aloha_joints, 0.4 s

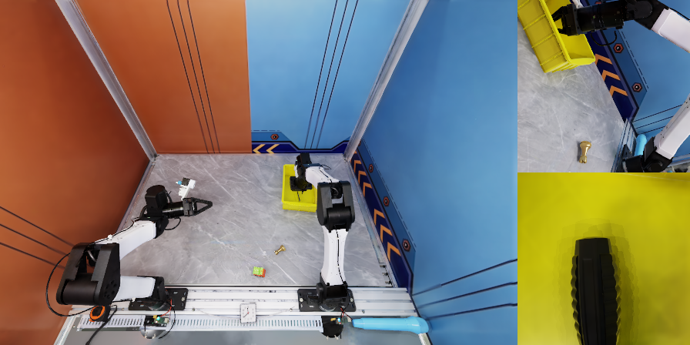R joints 5 126 93 -39 -4 2, 489 -250 28, 32 9 -94, 7 -99 -8, 16. L joints -2 78 32 24 71 -41, 290 134 195, 27 -95 -13, -43 -24 87, 44. Camera -132 -68 881, 65 1 -76, 1 -100 -1
[-0.035, 1.366, 0.563, 0.424, 1.241, -0.712, 0.47, 0.089, 2.193, 1.622, -0.672, -0.067, 0.043, 0.17]

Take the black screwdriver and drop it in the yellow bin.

[-0.035, 1.366, 0.563, 0.424, 1.241, -0.712, 0.47, 0.086, 2.200, 1.621, -0.677, -0.058, 0.040, 0.00]
